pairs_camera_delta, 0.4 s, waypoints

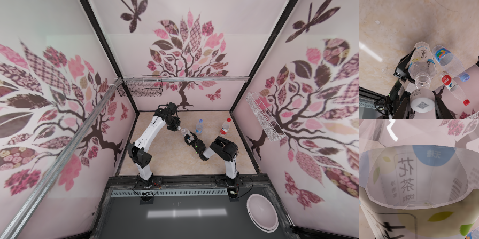R 73 134 918, -47 -62 63, 77 -64 -6, 60. L -13 61 774, 39 40 83, 37 -89 26, 29. Camera 894, -1 -64 -77

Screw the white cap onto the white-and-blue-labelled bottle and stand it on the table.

R: position x=-10 y=-4 z=+3 rotation rx=+0.4 ry=+1.3 rz=+0.3 grip=-11 | L: position x=+1 y=+1 z=+2 rotation rx=+0.0 ry=+0.0 rz=+0.0 grip=-11
